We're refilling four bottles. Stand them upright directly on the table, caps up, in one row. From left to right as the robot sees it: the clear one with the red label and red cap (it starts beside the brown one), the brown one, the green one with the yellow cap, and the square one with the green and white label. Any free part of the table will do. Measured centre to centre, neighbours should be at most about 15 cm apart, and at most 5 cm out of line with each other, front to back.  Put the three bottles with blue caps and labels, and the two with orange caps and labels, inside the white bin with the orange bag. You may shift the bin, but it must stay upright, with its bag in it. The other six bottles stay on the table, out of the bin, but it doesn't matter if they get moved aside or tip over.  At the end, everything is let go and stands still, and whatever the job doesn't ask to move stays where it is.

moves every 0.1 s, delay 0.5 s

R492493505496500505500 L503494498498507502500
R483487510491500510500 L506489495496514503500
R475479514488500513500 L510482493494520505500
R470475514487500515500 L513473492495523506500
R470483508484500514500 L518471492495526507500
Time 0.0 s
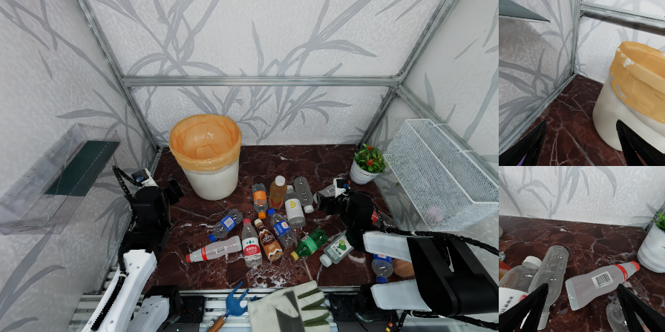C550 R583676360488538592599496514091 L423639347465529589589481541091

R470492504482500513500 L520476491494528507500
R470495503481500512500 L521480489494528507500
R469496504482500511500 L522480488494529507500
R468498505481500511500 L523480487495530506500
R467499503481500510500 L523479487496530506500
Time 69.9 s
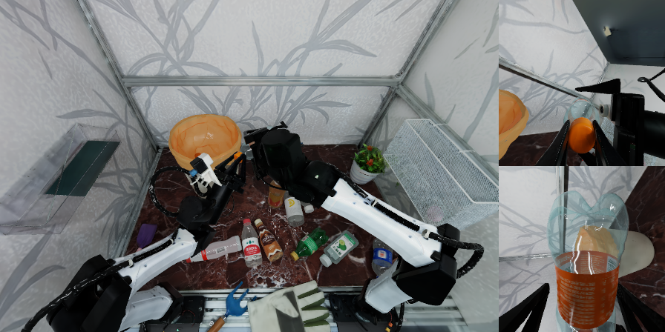C550 R499605356455533583523594475088 L494602346545454576559452435030

R525496468497499496494 L493498503501496504490
R528505474496498492494 L486497505501491508490
R530518480493497488500 L478494507502487512490
R529528483492495484500 L472489507503484514490
R529532484491494483500 L470488508503483516490
R529534485491493482500 L472489509502483517490
R529536485491493482500 L472489511501483518490
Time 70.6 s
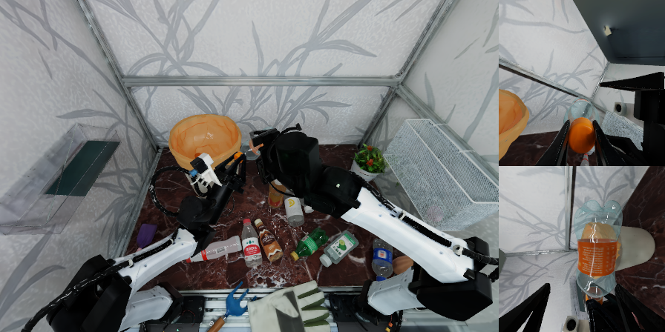C550 R504597347452529583520595478084 L494602346545455577561453436030

R528537486490493482500 L472489511500483518490
R528538487490494483500 L473490511498484518490
R528538487490494483500 L474492511497485519490
R529539487490494483500 L475497511494487519490
R529538487490494484500 L476501512491488519490
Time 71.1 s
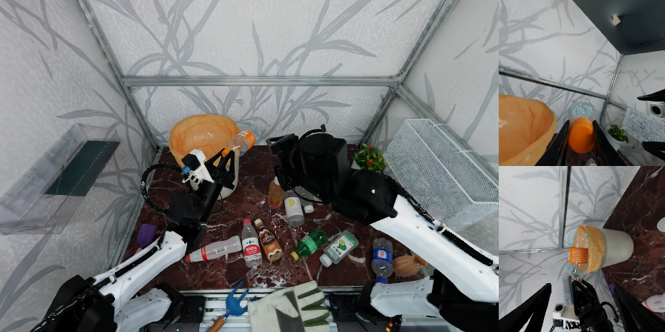C550 R515599341452538579530592474082 L484601349538461584579466448030

R529537487490494484500 L480506513488490518490
R529537486489495484500 L482509514486491517490
R529537486489495485500 L484513516483493514490
R529538486489495485500 L485515518481494512490
R529538486489495485500 L488518520479495510490
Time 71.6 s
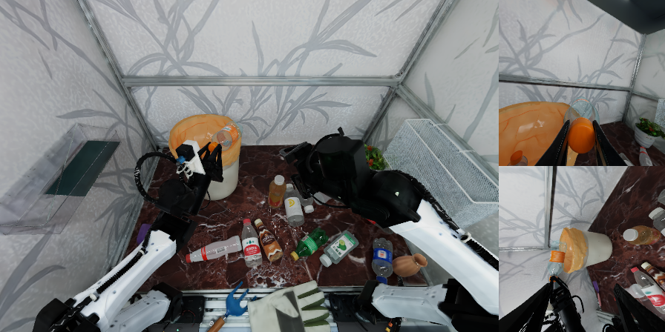C550 R526606337455550574543585469082 L474599354529473592592484465030

R529536486489495485500 L490522521477496509490
R529536486489495486500 L492523521476497507490
R529536486489495486500 L492521520476497506490
R529536485488495486500 L493519520476498505490
R528535484488495486500 L494518519476498504490
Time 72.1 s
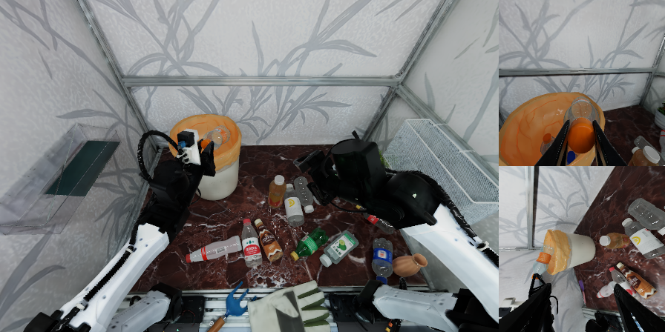C550 R538613335460561569554576464082 L468602360523495597597495477030

R528536484488495487500 L495519519475500504490
R529536484488495487500 L496521519475501503490
R530536483487495487500 L496523520475503501490
R530535483487495487500 L497526521475504500490
R533537482486495487500 L500531522475506499490
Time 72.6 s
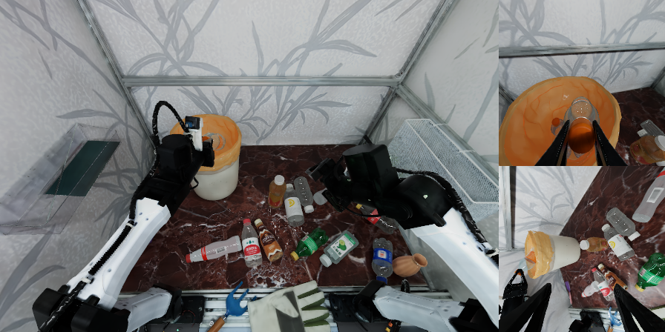C550 R548620332467570564562567459082 L466608369518521596598499482030

R537540480485495486500 L502534523476508498490
R527533482487495489500 L503528514482507498490
R527533481486494489500 L504531511485508498490
R529534480486494489500 L506532511487509498490
R532535480485495488500 L507528515489509498490
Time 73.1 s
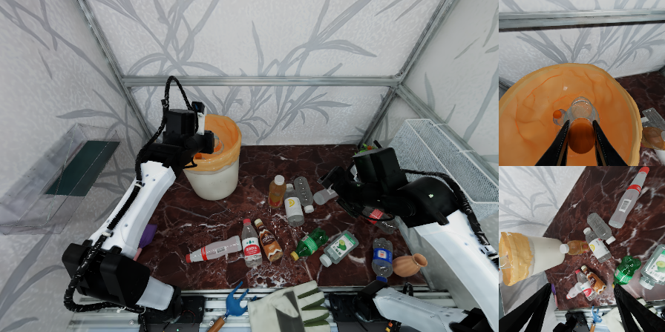C550 R561628330476579556571554454082 L464614381517551584598498482030

R534536478484495488500 L507534515490509500490
R534536478483495488500 L508539511491509501490
R533536478483495489500 L509536508492509502490
R534537478482495489500 L510537507493508503490
R535537478482494489500 L511539506494508504490
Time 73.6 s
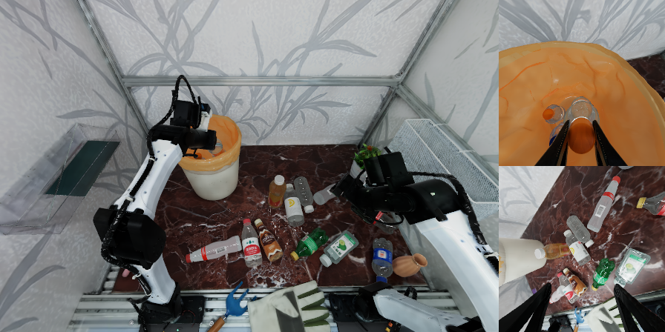C550 R574637327486587548576540450082 L466627389523568569597492476030

R533537479482494490500 L511536504495508504490
R534538478481494490500 L511541502495507505490
R534537477480494491500 L513546501494507505490
R532535478481494491500 L512546502495506505490
R532536478480494492500 L508532503497504504490
